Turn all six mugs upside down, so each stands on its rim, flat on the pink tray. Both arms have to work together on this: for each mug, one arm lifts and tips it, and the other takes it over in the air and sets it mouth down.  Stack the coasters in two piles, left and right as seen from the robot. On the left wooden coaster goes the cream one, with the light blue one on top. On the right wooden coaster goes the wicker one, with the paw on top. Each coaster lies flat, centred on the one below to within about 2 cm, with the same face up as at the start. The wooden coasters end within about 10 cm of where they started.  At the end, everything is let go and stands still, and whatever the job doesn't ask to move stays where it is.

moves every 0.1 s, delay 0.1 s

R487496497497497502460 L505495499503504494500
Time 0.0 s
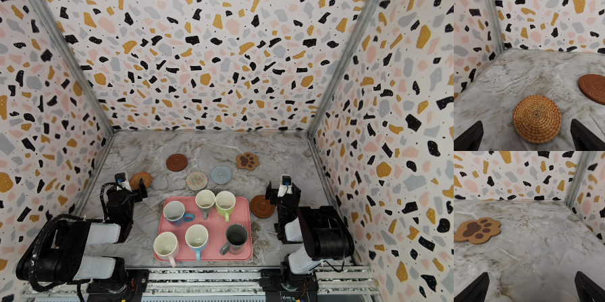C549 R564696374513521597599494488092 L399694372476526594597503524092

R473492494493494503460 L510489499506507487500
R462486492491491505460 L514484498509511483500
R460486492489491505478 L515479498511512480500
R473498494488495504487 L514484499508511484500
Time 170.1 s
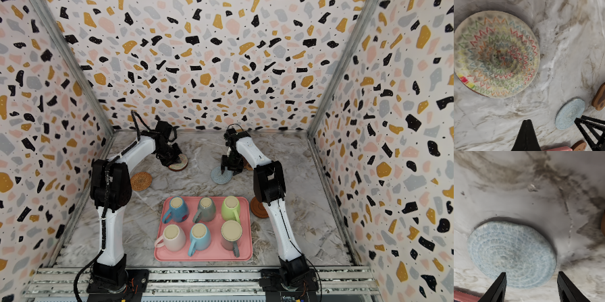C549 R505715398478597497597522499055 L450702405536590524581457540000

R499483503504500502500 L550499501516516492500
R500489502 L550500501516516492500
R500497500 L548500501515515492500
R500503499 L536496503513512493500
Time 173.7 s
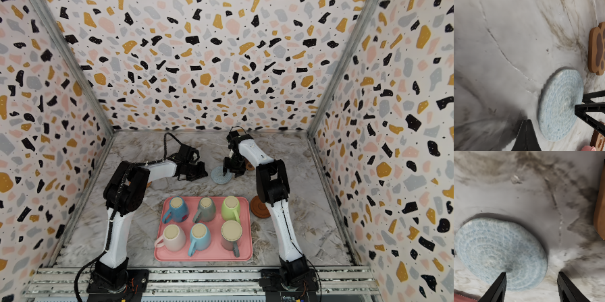C549 R507717397476597498597523497055 L480719398558576529580440499000

R499508504504498500500 L500510501
R499508504504498500500 L499510500
R499508504504498500500 L498510498
R499507504504498500500 L497510497497499501500
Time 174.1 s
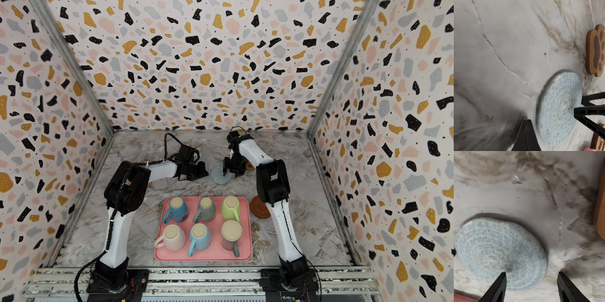C549 R507717397476597498597524497055 L481719399559575530579439497000

R499508504504498500500 L497510497497499501500
R499508504503498500500 L498510496497499502500
R499508504503498500500 L498510496497499502500
R499507504503498500500 L497510496497499502500
R499507504503498500500 L497510497497499502500
R499508504503498500500 L497510497497499502500
R499507504503498500500 L497509496497499502500
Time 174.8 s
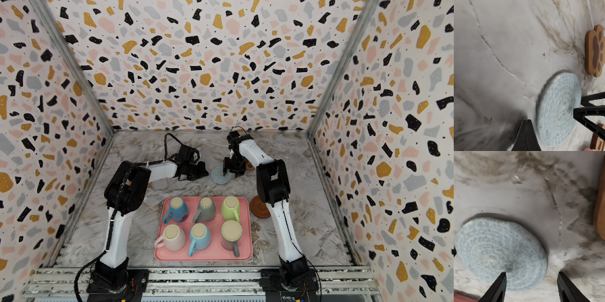C549 R507717397476597498597524497055 L481719399559574531579438497000

R499507504503498500500 L496509497497499502500
R499507504503498500500 L496509496497499502500
R499507504503498500500 L497509496497499502500
R500501506503500500500 L497509496497499502500
R500495507503502500500 L497509497497499502500
R494500506503502500500 L496509497497499502500
R488505505502502499500 L497509497497499502500
R489505503 L497509497497499502500
R488505501 L497509496497499502500
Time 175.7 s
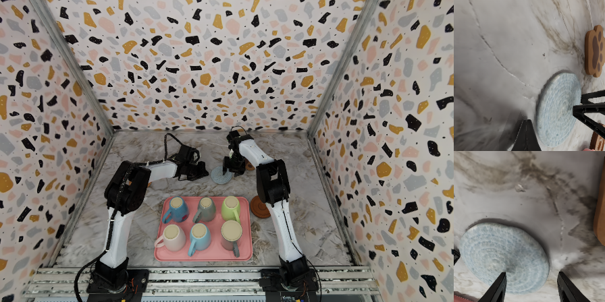C549 R507717399475597501597525497055 L481719399560574531579438497000

R487505498 L497509497497499502500
R485506496498500498500 L496509497497499502500
R484506495498500498500 L496509497497499502500
R488507494497500498500 L497509497497499502500
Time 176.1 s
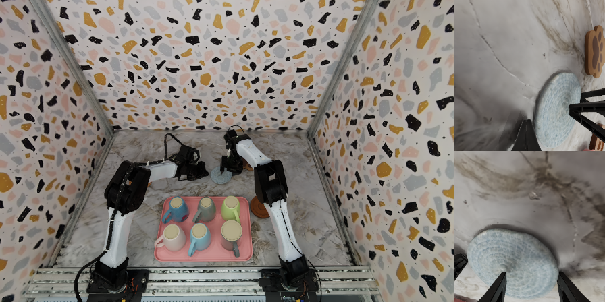C549 R504717400475597502597525497055 L481719399560574531579438497000

R486502495499500499500 L497509496497500502500
R484498497 L497509496497500502500
R485498497 L497509497497500502500
R486498497 L497509496497500502500
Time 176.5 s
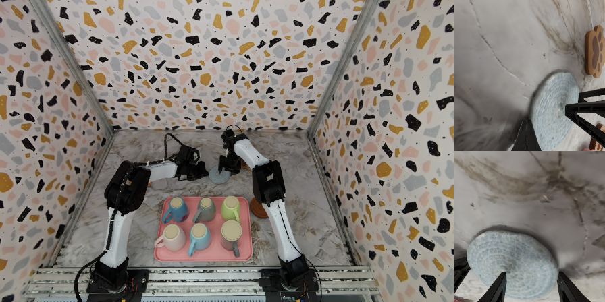C549 R502717401477597502597523496055 L481719399560574531579438497000

R486498495 L497509496497500502500
R486498494 L497509496497500502500
R486498494 L497509496497500502500
R486498494 L497509496497500502500
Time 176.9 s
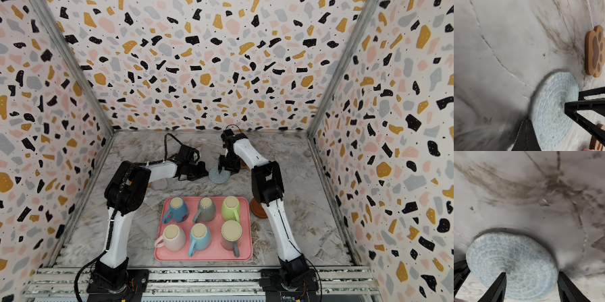C549 R502718401478598502597522495055 L481719399560574531579438497000

R486498495 L497509496497500502500
R487498495 L498509496497500502500
R487498496500499503500 L498509496497500502500
R488498497501499504500 L497509496497500502500
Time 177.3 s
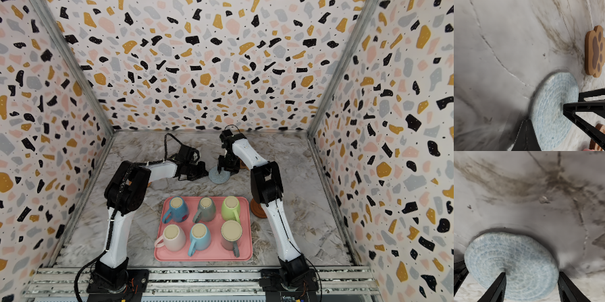C549 R502718400480598502598520495055 L481719399560574531579438497000

R489497498501499504500 L497509496497500502500
R489498498501498504500 L497509496497500502500
R489498498501498504500 L497509496497500502500
R489498498501498504500 L497509496497500502500
R489498498501498504500 L497509496497500502500
R489498498501498504500 L497509496497500502500
R489498498501498504500 L497509496497500502500
R490498498501498504500 L498509496497500502500
R489498498501498504500 L498509496497500502500
R489498498501498504500 L497509496497500502500
R493489499501498504500 L497509496497500502500
R497481500501498504500 L497509496497500502500
R495473499501498506500 L498509496497500502500
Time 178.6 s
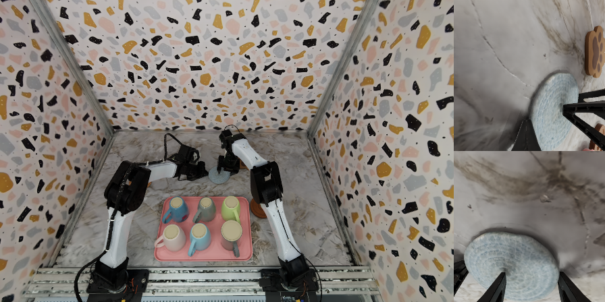C549 R502718400480598501598520494056 L481719399560574530578438497000

R494465500501498509500 L497509496497500502500
R492460501502498513500 L497509496497500502500
R490456502502498516500 L497509496497500502500
R487453503503498522500 L498509496497500502500
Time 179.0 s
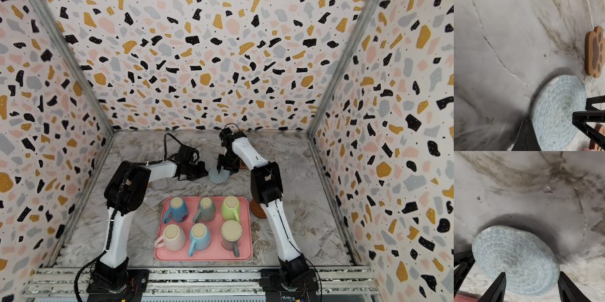C549 R501714399479598499598521494056 L481719399560574530578438498000

R484446505505498526500 L498509496498500502500
R481446506506498528500 L498509496498500502500
R479449506507497528500 L498509496498500502500
R481464507507497524500 L498509496498500502500
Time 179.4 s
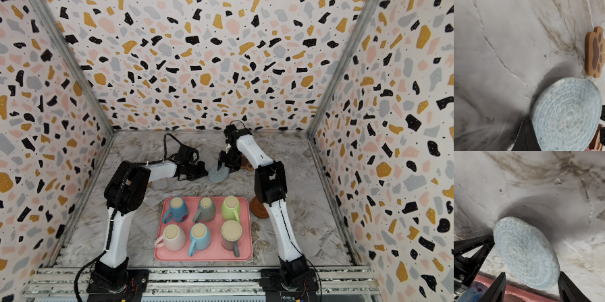C549 R499707398464593498593536492056 L481719399560574531578438498000

R487478507506498518500 L498509496497500503500
R502489507505500510500 L498509496497500503500
R512489510506502505500 L498509495497500502500
R517485512506503502500 L498509496497500502500
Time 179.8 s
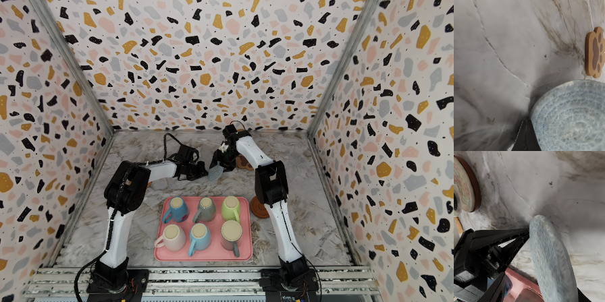C549 R490705397446584496584553496056 L481719399560574531578438498000

R519481512507503500500 L498509496497500503500
R521479512507504499500 L498509495497500503500
R521480511506504498500 L498509496497500502500
R522481511506504498500 L498509496497500502500
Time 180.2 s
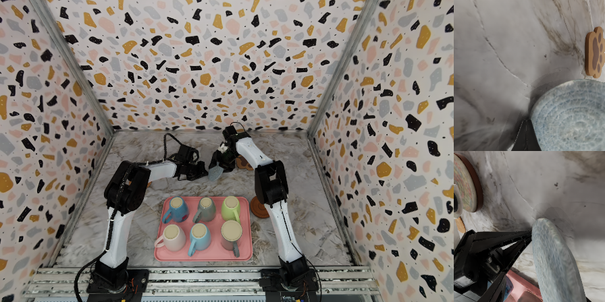C549 R489706397444583497583556497056 L481719399560574531578438498000

R523481510505504498500 L498509496497500503500
R520484509505503498500 L498509496497500503500
R518490508504503497500 L498509495497500502500
R512500503502501497500 L498509496498500502500
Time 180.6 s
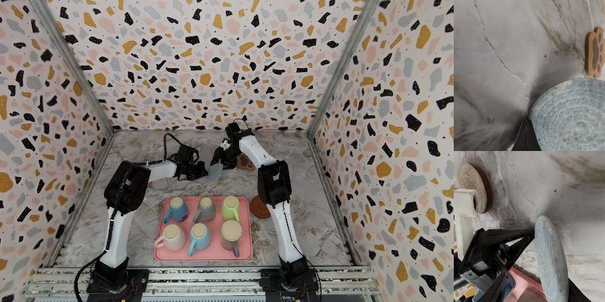C549 R492700399443582502582557497056 L481719399560574531578438498000

R505507499500500497500 L498509496497500503500
R500507498 L498509496497500503500
R499504499 L498509495497500502500
R498502500 L498509496497500503500
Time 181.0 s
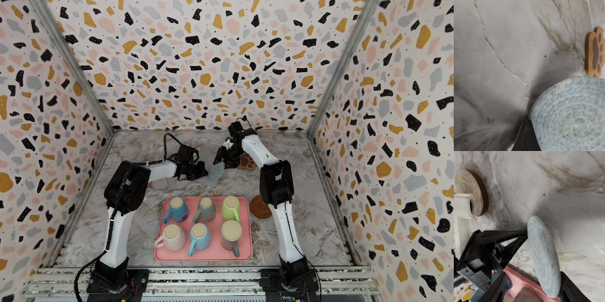C549 R494700400445584503584555497056 L481719399560574531578438498000

R499502500 L499509496497500503500
L498509496497500502500
L498509496497500503500
L498509496497500503500
L498509495497500503500
L498509495497500503500
L498509496497500503500
L498509495497500503500
R496502500499500504500 L498509496497500503500
R493503500500500507500 L498509496497500502500
R492503500499500508500 L498509495498500503500
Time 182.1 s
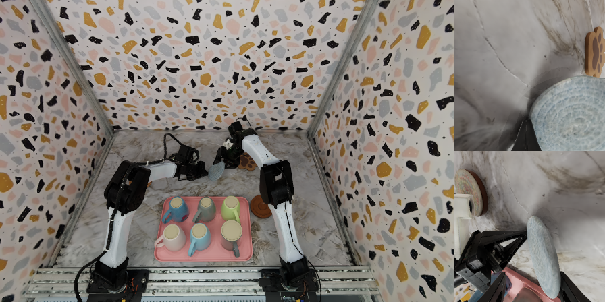C549 R494701400445584503584555497056 L481719399560574531578438498000

R492501500500500509500 L498509495497500503500
R492496502501500511500 L498509495497500503500
R493499502501500512500 L498509496497500503500
R495494502501500511500 L498509496498500502500
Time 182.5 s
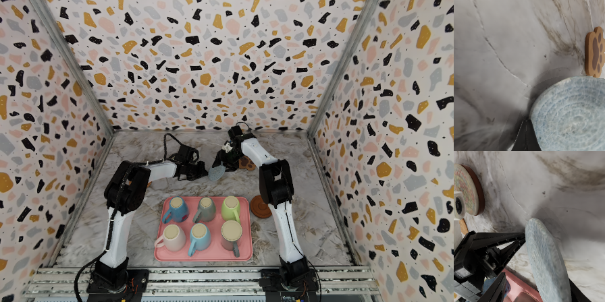C549 R493706399441581501581559497056 L481719399560574531578438498000

R496487505502501509500 L498509496497500503500
R496483505503501507500 L498509495497500503500
R496483503502501506500 L498509495497500503500
R497484502502501505500 L498509496497500503500
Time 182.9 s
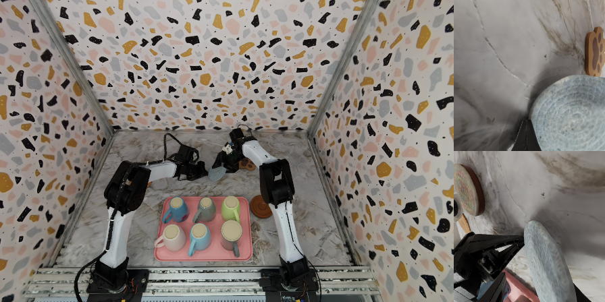C549 R492708399438578501578562497056 L481719399560574531578438498000

R498484501501501504500 L498509496497500503500
R498486501501500504500 L498509495497500503500
R499490501 L498509495497500503500
R500496501 L498509496497500503500
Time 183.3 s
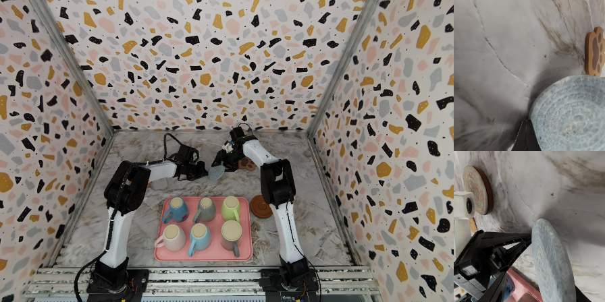C549 R492704399435576502576565498056 L481719399560574531578438498000

L498509495497500503500
L498509496498500503500
L498509496498500502500
L498509496497500503500
L498509495497500503500
R500500501501500499460 L498509495497500503500
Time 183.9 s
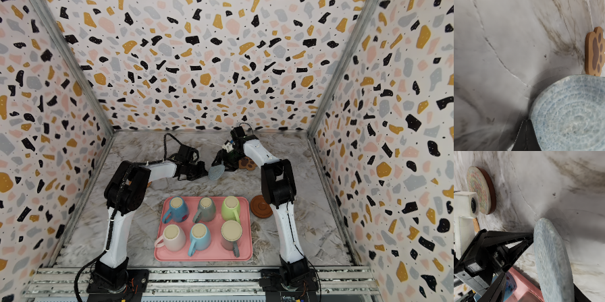C549 R492704399434575502575566497056 L481719399560574531578438498000

R500500501500500499460 L498509495497500503500
R500500501500500499462 L498509495497500503500
R500500501500500499483 L498509495497500503500
R498500500500500501492 L499509495497500502500
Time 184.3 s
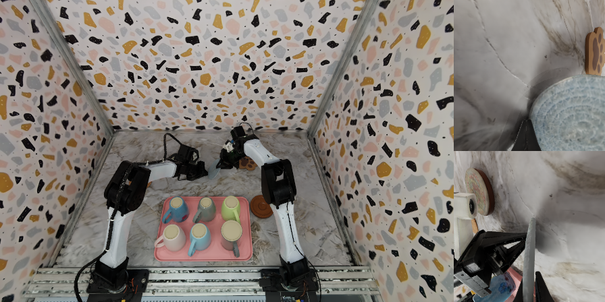C549 R493704400436576503576564496007 L481719399560574531578438498000

R493499498501498502494 L499509495497500502500
R494501498500499501494 L499509495497500502500
R498502498500499500494 L499509495497500502500
R499502498 L497500495497500502500
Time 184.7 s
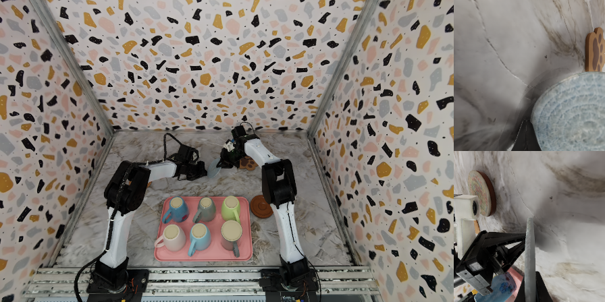C549 R493703400435576503576565497006 L480719399560574531578438498000

R499502499 L495492495497500502500
R499502498 L491482495497500502500
R499502498 L488472494497500503500
R499502499 L485462493498501502500
R500502499 L481451494
R503502500 L473451498506505506500
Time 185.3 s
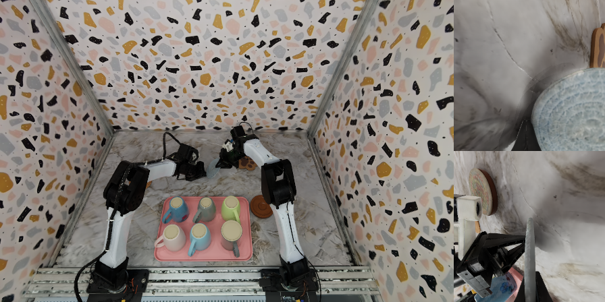C549 R491703400434575503575566498006 L477719396557579525581441502000

R504502501 L468450504514509509500
R504502501 L466450508520513512500
R503503500 L465450510523516514500
R494491503500504500494 L467454508521516514540
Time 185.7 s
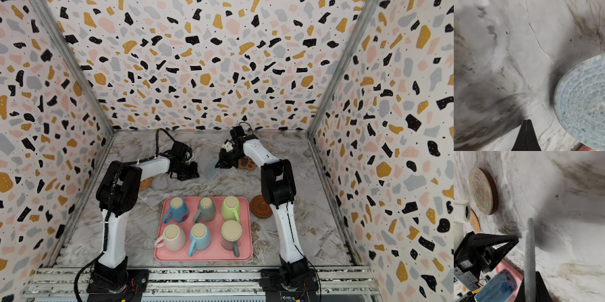C549 R491703400434575503575566498006 L467716395549584524587452493000

R485479506501507500494 L469458507520516514540
R480470509502509500494 L473460506518515512540
R469470514505511501494 L474460506517514511523
R461475518506514501494 L475459507516514510515
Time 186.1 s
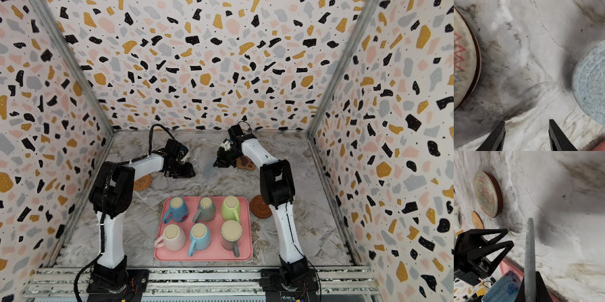C549 R488700400434575505575566494006 L459716394541588524591464479051

R458484520506517502494 L475458508516514510500
R471487520505514502494 L482459509515510507500
R471488524506516504494 L482459509515511507500
R468490527506517505494 L481458509515512508500
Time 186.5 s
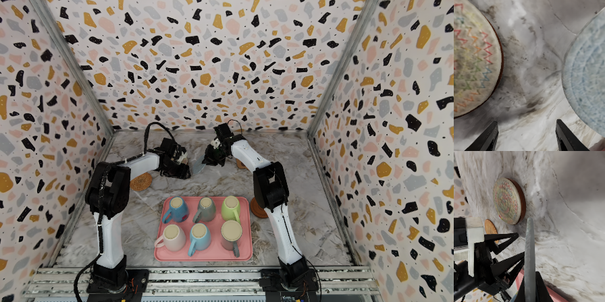C549 R475696401433573512573568490006 L452715394534591524591475467061

R462492530506519507494 L476458508515513509500
R469495526505515505494 L481458509514510506500
R465500525504515507494 L480458509514511507500
R464503526503517509494 L479459508513512508500
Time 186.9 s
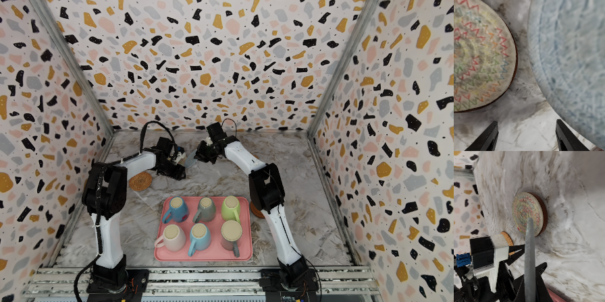C549 R465692405431569523567573485006 L446715393529593524589484457061

R461502528503518510494 L477459508513513509500
R459500530504519513494 L473458509513514510500
R454495530504519516494 L472456510514516511500
R467495525504515513494 L480455512513513508500
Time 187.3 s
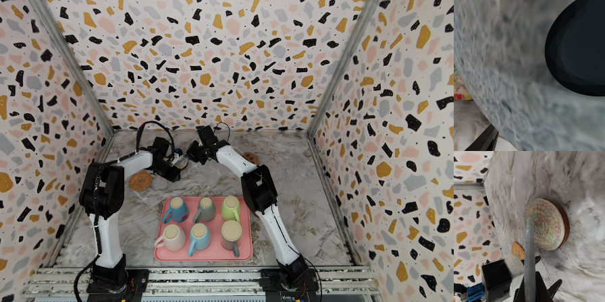C549 R454695409429563531559578477006 L439715392522595522584493447061

R479491523505511510494 L491456512513510504500
R490487520506508507494 L500457512512507501500
R494486519506507505494 L503458512512505499500
R494486519507506505494 L504458512512504499500
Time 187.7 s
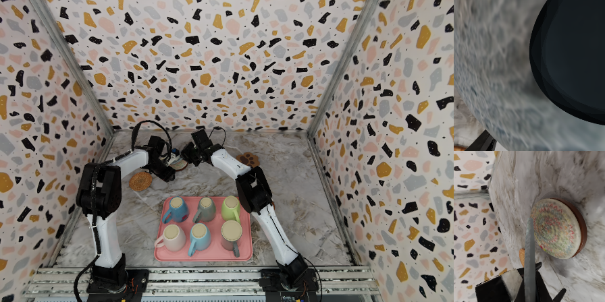C549 R449697410428560535553580471006 L434714393518596522581499441061

R494486519508505505494 L504459511511504498500
R495488515507504504494 L504463510510503498500
R497495510504503502494 L503472508508501498500
R500503504 L503484505505500498500
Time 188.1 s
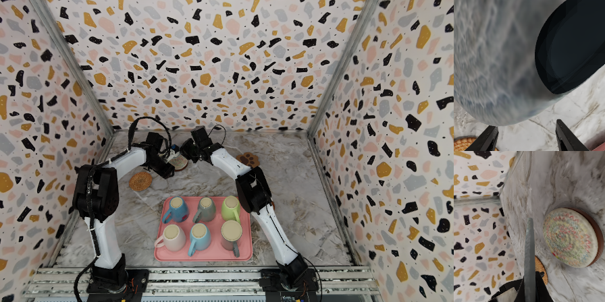C549 R447691415427554541548584474006 L434707395518594528579503438061

R501509500 L502494503
R502510497 L502499502
R501508497 L501500502
R501506497 L501500502
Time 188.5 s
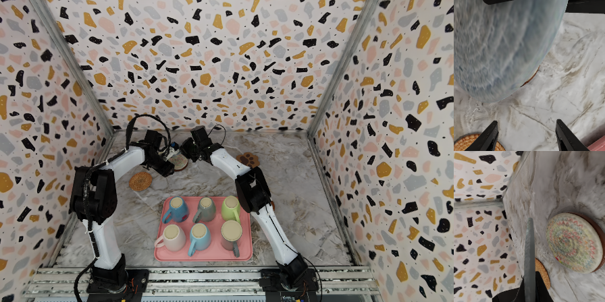C549 R447692416427553543547585475006 L435704395520593530578504438061

R501505497 L500500502
R501505497 L500500502
R501505497 L500500502
R501504497
R501503498
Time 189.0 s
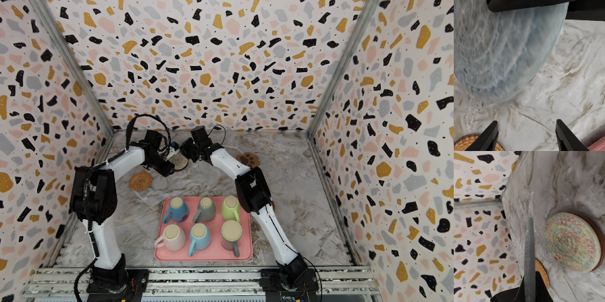C549 R447692416427554543547584474006 L435704395520593531578504438061

R501503499
R500502499
hold
hold
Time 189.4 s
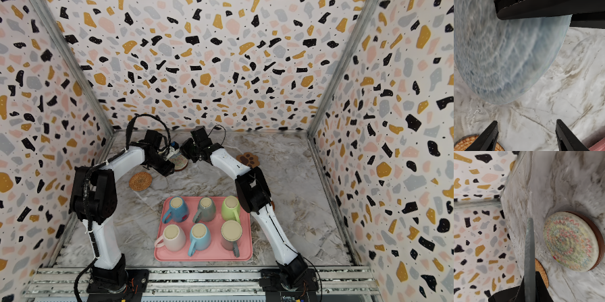C549 R448693415428555542548584474006 L435704396520593531579504439061

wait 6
L489502489
L478502479
L481501480
L475496491501507506500
L473495501502513512500
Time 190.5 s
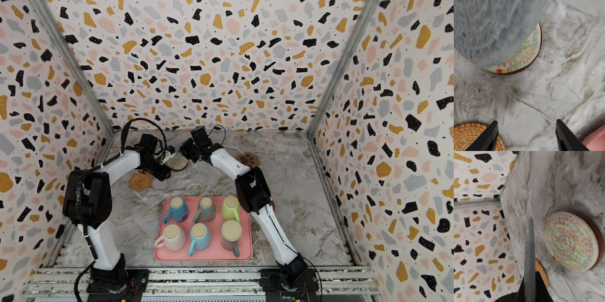C549 R447693415428555542548584474006 L430705390520593530579503439061

L468498500500519516500
L462497500498521519500
L460498500497522521500
L460503497494523522500
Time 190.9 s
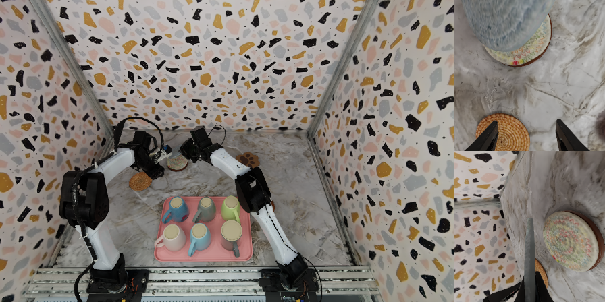C549 R447693415428555542548584474006 L421701393513594532567516427061

L460509494491524522500
L460512493489525521500
L459512492488525520500
L459511492487525520500
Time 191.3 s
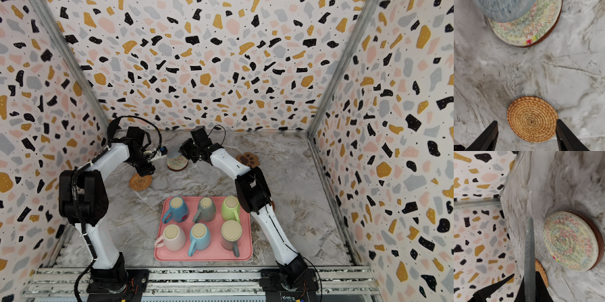C549 R447693415428555542548584474006 L412699393503596529549524416061

L460510491486525519500
L461510491485525519500
L461511490484525518500
L461511489483525517500
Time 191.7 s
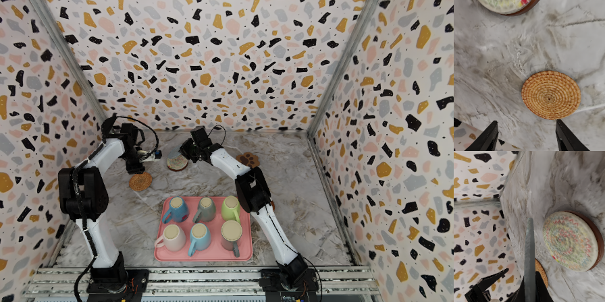C549 R448693415428555542548584474006 L402698394493597524525525406061

L471511489485519513500
L473511489485518511500
L475511488485517510500
L475510490485516510500
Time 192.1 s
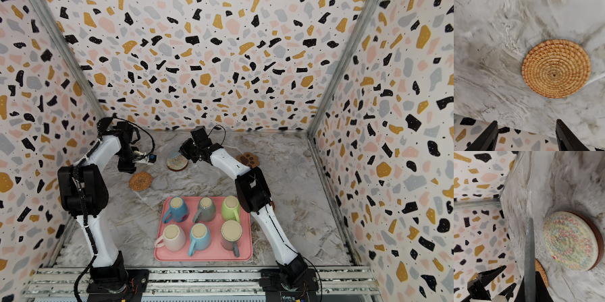C549 R448693415428555542548584474006 L394698394485597519505520402061

L479511489486512508500
L482512489487510507500
L484512489487509505500
L484512489487509505500
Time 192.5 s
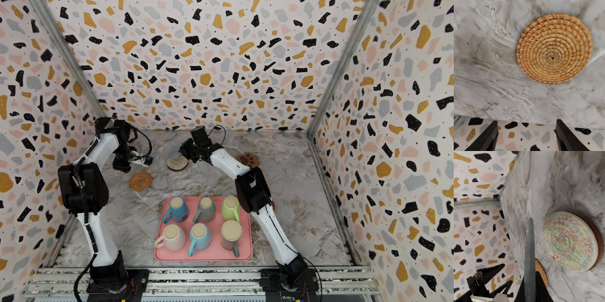C549 R448693415428555542548584474006 L389697395481597516493515401061

L483512490487508505500
L483512489487508505500
L484512489487508505500
L486512488488507504500
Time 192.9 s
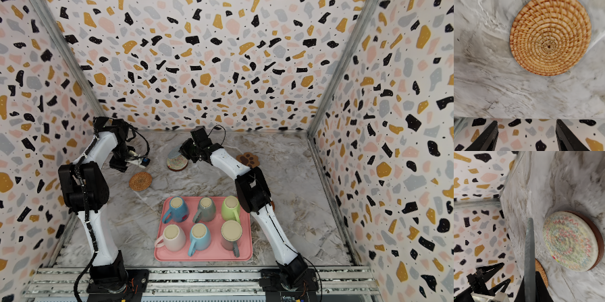C549 R448693415428555542548584474006 L386697395479597513485510402061

L489512488489505503500
L492512488490503502500
L493512490491502502500
L494513490492501502500
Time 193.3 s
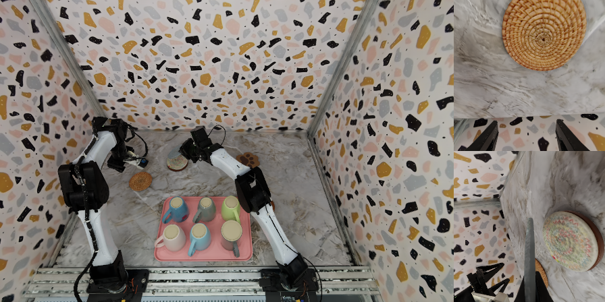C549 R448693415428555542548584474006 L385697394477597512481507402061

L494513491492501502500
L495511491493501501500
L496507493495500501500
L498502496
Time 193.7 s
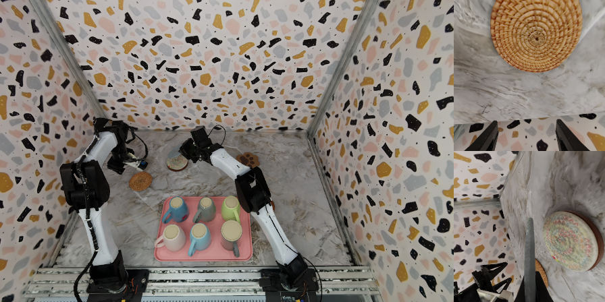C549 R448693415428555542548584474006 L383700393476597507480502402061

hold
hold
hold
L501499501
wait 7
L501498501
L501498501500500499500
L501498501
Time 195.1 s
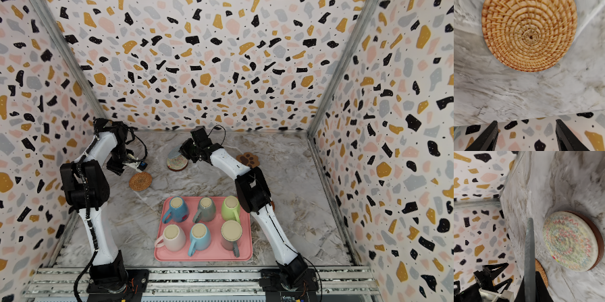C549 R448693415428555542548584474006 L383700392475597506480501402061

hold
L501502498
L501503498
L501503499
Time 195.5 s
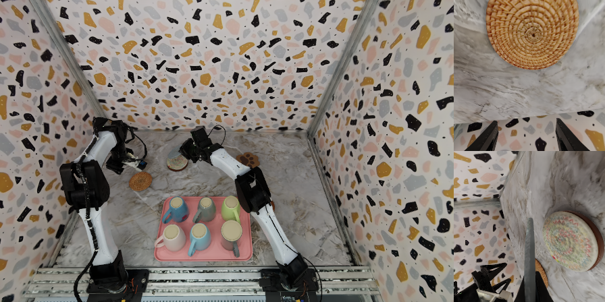C549 R448693415428555542548584474006 L383699393475597506480501402061

L501503499
L500502500
L500502500
L500502500
